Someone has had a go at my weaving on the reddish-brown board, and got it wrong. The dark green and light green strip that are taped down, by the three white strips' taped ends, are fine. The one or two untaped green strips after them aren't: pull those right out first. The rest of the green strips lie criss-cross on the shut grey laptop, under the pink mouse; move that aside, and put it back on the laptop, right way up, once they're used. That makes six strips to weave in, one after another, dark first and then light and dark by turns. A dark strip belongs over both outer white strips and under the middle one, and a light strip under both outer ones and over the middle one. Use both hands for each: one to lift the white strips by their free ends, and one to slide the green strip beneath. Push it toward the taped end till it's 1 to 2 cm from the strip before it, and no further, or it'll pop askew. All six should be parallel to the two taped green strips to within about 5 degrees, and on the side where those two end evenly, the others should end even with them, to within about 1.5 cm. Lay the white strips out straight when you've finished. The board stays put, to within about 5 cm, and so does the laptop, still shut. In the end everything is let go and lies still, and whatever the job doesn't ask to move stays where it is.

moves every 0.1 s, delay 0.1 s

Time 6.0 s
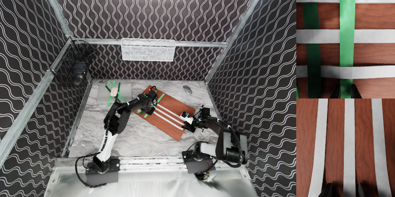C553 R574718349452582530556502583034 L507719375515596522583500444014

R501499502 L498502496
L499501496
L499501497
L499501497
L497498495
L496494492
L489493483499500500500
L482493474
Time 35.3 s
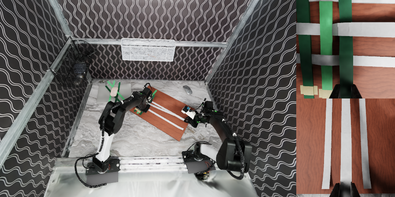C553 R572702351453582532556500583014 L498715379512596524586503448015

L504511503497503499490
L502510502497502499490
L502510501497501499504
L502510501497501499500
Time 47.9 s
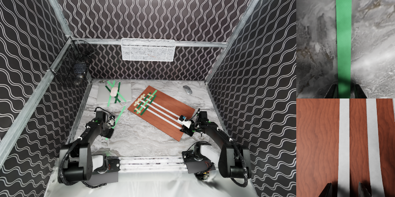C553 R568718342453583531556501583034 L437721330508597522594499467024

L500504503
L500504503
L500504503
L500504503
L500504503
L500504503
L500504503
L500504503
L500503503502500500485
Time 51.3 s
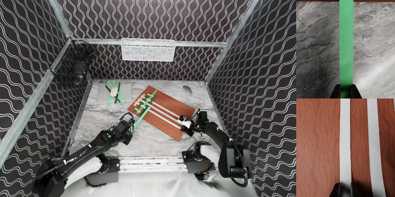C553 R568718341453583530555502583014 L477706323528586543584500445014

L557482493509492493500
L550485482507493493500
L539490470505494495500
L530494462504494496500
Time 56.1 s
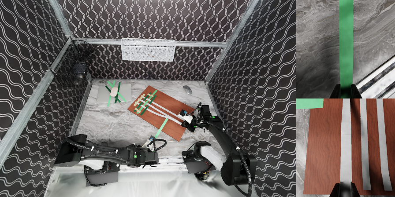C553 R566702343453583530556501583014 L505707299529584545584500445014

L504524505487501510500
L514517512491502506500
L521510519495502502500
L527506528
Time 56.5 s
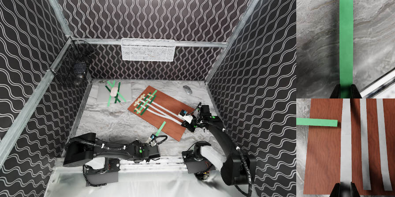C553 R566702343453583530556501583014 L506714302521591536584502446014

L531504533500502498500
L531504533501503498500
L528504531500503499500
R503510499 L523504525500503500500
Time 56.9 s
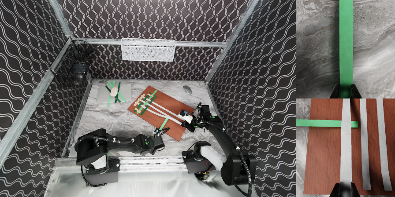C553 R566702343453583530556501583014 L513716312522591535585500447014

R505520498 L520504522499503500500
R506531496 L513503513499503501500
R506539495 L507503508
R504534497 L504502504
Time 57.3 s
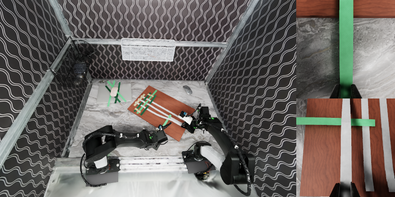C553 R567707342453583530557502582014 L518717317522591534584500446014

R502527499502498500500 L502502503
R501519500503497501500 L502502503
R500515500503498501500 L502502504
R500510499502498501500 L502502503
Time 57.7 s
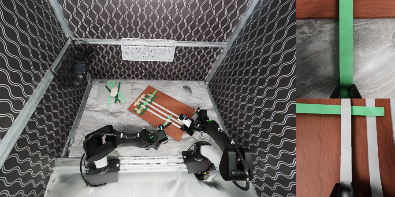C553 R568715341453583529556503583014 L518717318523591534583500444014

R500507499 L500502502
R500505499
R501505498
R501505498
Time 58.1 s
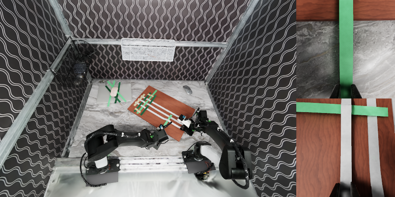C553 R567716342452583530555502583014 L519717318522591534583500444014

R501505498
R501504498
R500503498
R500502499
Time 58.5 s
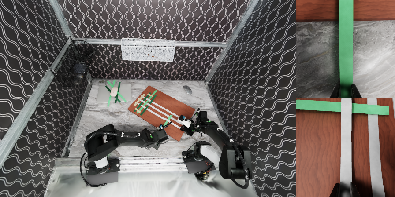C553 R568717341452583530555502583014 L519717318522591534583500444014

hold
hold
hold
hold
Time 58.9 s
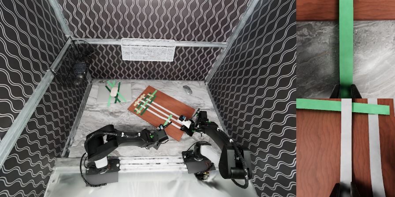C553 R568717341452583530555501584014 L519717318522591534583500444014

hold
hold
hold
hold
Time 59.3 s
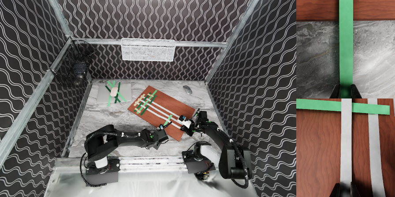C553 R568717341452583530555501584014 L519717318522591534583500444014

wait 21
R500500499500500500521
R500500499500500500521
R500500499500500500514
hold
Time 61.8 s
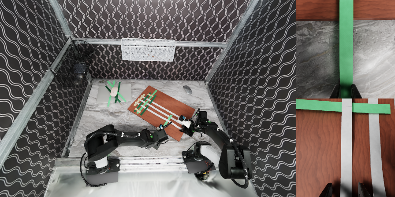C553 R568717341452583530555502584034 L518717318522592534583500444014

hold
hold
R500491500
R500483500
R504480507
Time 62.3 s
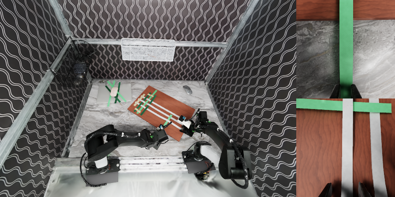C553 R568717340452583529555502583034 L518717318522592534583500444014

R509479516
R518486527
R523492534
R525494539502497499500
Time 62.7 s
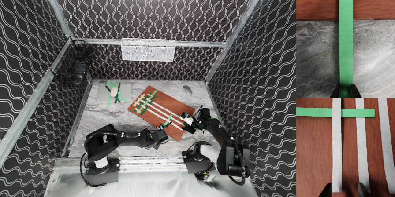C553 R572713345453583529558504582034 L518717318522592534583500444014

R524494540505496499500
R518498534506495499500
R513504526506496499500
R506508516505496499500
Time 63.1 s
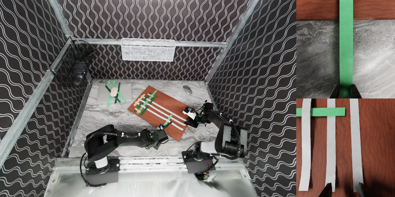C553 R578714355452583528558505581034 L518717318522592534583500444014

R503509512504497499500
R502509509504497499500
R501510506503498500500
R500508503
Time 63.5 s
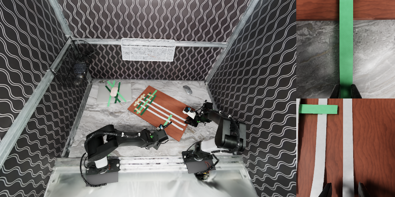C553 R580717358452583530556503583034 L518717318522592534583500444014

R500504503
R500501503
R500501502
R499502501
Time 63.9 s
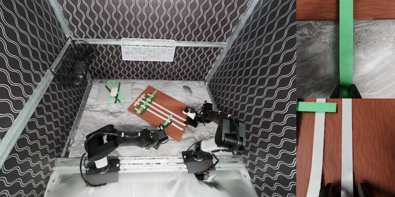C553 R580718358452582531556502583034 L518717318522592534583500444014

R499502501
hold
hold
hold
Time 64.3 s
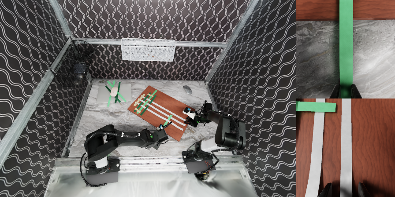C553 R580718359452582531556501583034 L518717318522592534583500444014

hold
hold
R500500500499500500476
R500500500499500500476
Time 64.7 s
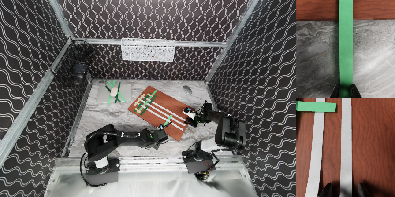C553 R580718359452582531555501583029 L518717318522592534583500444014

R500500500499500500486
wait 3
R501499501500500499506
hold
R501491502
R501482502
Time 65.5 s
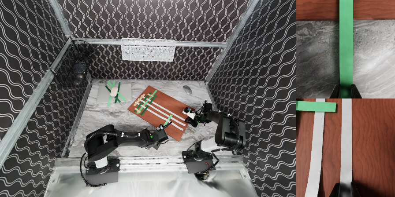C553 R580718359452582530555502583014 L518717318522592534583500444014

R499471503
R498462503
R497464503 L506499508
R497471502 L512498516498500501500
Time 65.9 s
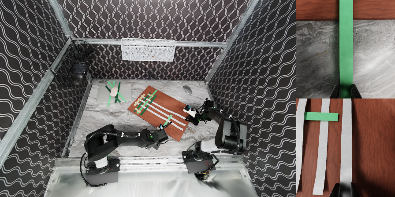C553 R579711359451582529554503584014 L518718318522592534583500445014

R499483501 L521497527497500502500
R500490500 L530493534496501501500
R501494500 L532492535496502501500
R501494501 L530493533495503502500
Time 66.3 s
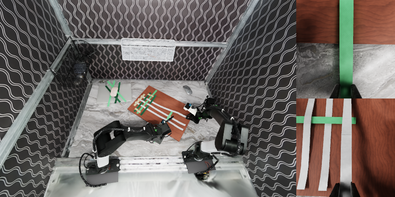C553 R578707360451582529554503584014 L524718328519593532585501447014

R501494501 L526495531494504503500
R501494501 L522496530494504504500
R501495502 L508497528494503504500
R501497502 L495498526493503504500
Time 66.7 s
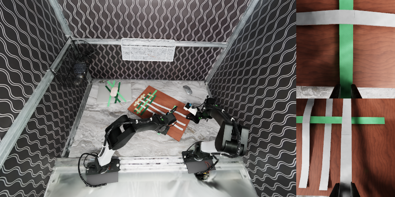C553 R578706359451582530555502584014 L532716341518594528585500447014

R501499502 L482499522493502505500
L477500520494502504500
L476500518494502503500
L476500518495502503500
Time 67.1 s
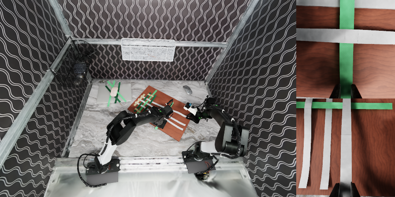C553 R578705359452583530555502583014 L525717350513596523586501449014

L476499519495503502500
L477499520496503501500
L479498520497503500500
L480498519498503500500
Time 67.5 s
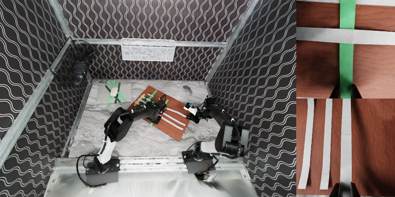C553 R578705359452583530555502583014 L515717356510598519587501450014

L481499518498504499500
L481499518499504499500
L480499519499504499500
L479500519499504499500
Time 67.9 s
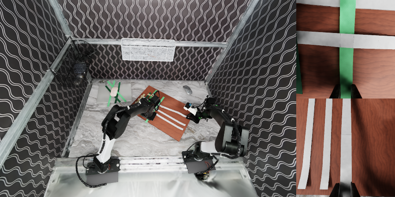C553 R578705359452583530555502583014 L507717363509598518587501450014

L484500518499504499500
L490501517499504499500
L502501515499505499500
L511500516499505499500
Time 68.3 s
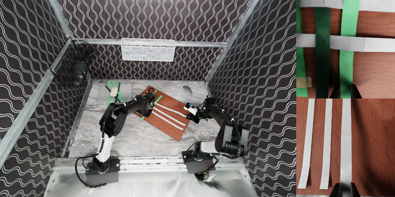C553 R578705359452583530555502583014 L500718369509598517586501450014

L515498516500505499500
L515498515500504499500
L510498509499503499500
L507498505
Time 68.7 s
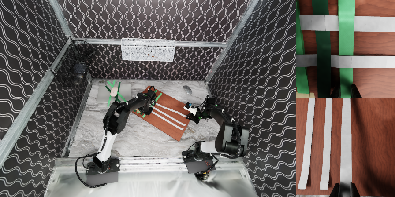C553 R578705359452583530555502583014 L503718374509598517585501447014

L505498501
L505499501
L505499501
L505499501
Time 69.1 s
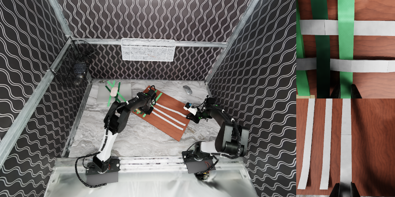C553 R578705359452583530555502583014 L503718374509598516584502447014

L504499501
L504499501
L502499501
L502499501
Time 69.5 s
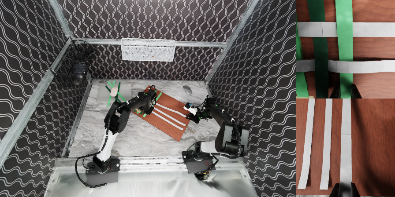C553 R578705359452583530555502583014 L504718374510598516584500446014

hold
hold
hold
hold
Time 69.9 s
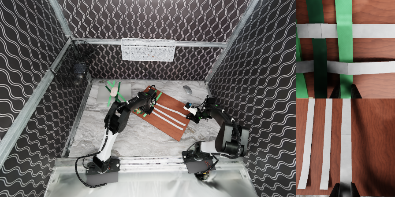C553 R578705359452583530555502583014 L504718374510598516584500445014

hold
hold
hold
hold
hold
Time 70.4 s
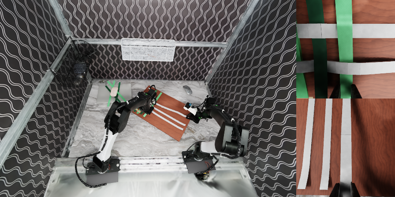C553 R578705360452583530555502583014 L504718374510598516584500445014

hold
hold
hold
hold
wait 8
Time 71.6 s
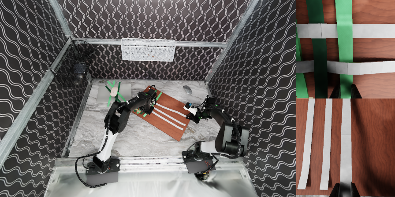C553 R578705360452583530555502583014 L504718374510598516584500445014

hold
hold
hold
hold
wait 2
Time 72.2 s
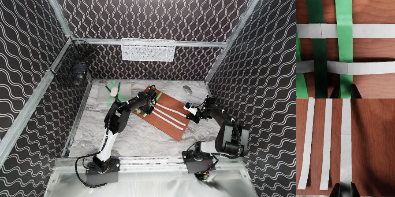C553 R578705360452583530555502583014 L504718374510598516584500445014

hold
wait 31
R502508498 L500500500500502500500
R503517498 L500500500500505500500
R503525497 L500500500500505500500
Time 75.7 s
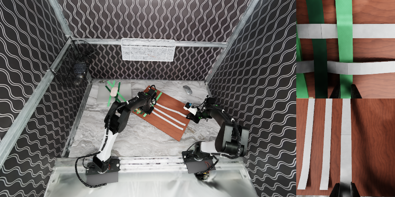C553 R579705360452582531555501583014 L504718375510598516584500445014

R502533494 L499500499500504500500
R502533494
R501529494
R500523495 L499501499499499500500
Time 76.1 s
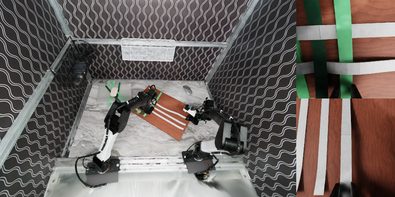C553 R579712360453582531555500584014 L505718375511598516582501443014

R500520495 L498501498499498500500
R500516495 L499501498
R500513494 L498501498
R500510494 L498501498
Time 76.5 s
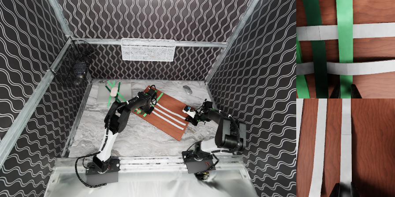C553 R579715360453582531555499584014 L505718375511598516582501442014

R499510493498501502500 L498501498
R499510493497501502500 L498501498
R499509493497501502500 L498501498
R498507493497500502500 L498501498
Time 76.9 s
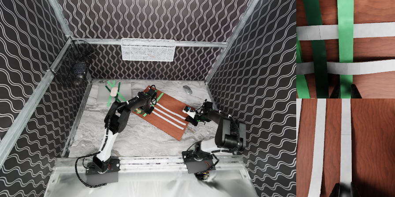C553 R580716360453582532555499584014 L505718375511598517582500443014

R497505494498500502500 L498501498
R497503495 L498501498
R497502495 L498501498
R497501495498499502500 L498501498
